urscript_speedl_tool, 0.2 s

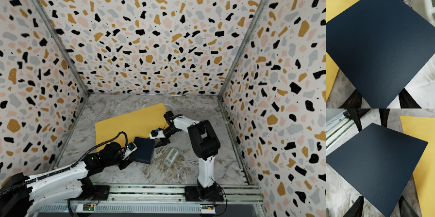R -39 810 387, -74 58 -33, -42 -2 91, 50. L -171 818 304, 54 74 41, 59 2 -81, 51. Camera 879, 2 77 63, 100 -2 0

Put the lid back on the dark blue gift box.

speedl(in_tool([-0.005, 0.002, -0.003, -0.02, -0.03, 0.00]), a=5) # right
rq_move(119) # right
speedl(in_tool([-0.007, 0.000, 0.001, 0.00, -0.02, 0.00]), a=5) # left
rq_move(116) # left
